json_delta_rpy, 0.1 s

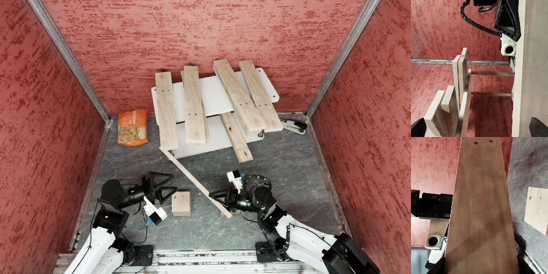R 168 -40 200, 22 97 -7, 10 -9 -99, 61. L 190 102 288, 29 -96 0, -4 -1 -100, 93. Camera -99 -18 1005, 56 0 -83, -3 -100 -2

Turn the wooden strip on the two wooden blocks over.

{"right": {"position": {"x": 1.1, "y": -3.7, "z": -2.7}, "rotation": {"roll": -1.1, "pitch": -3.9, "yaw": 1.7}, "grip": 0.50}, "left": {"position": {"x": -1.6, "y": 1.3, "z": 7.9}, "rotation": {"roll": 0.8, "pitch": 3.9, "yaw": 0.8}}}
